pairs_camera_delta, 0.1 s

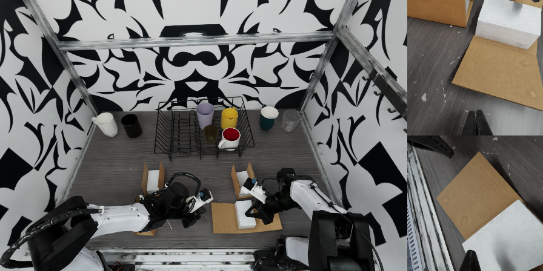R 163 285 778, -69 50 52, 43 -30 85, 0. L -2 284 812, 71 24 66, 35 69 -63, 0. Camera 868, -3 -62 -78

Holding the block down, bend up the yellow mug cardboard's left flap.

R: position x=+2 y=-3 z=+15 rotation rx=+3.1 ry=+0.5 rz=-1.0 | L: position x=+10 y=+28 z=+5 rotation rx=+4.1 ry=+13.1 rz=+11.1
